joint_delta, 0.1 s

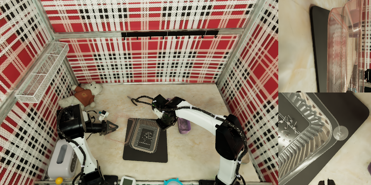R joints 44 109 89 -62 2 8, 282 -38 116, 11 6 -99, 58 -81 2, 5. L joints 23 116 54 -47 65 31, 295 261 49, 21 -90 -39, -8 -41 91, 48. Camera -148 64 899, 66 5 -75, 5 -100 -3

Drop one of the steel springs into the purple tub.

R435467454538473379498 L500500500500500500499
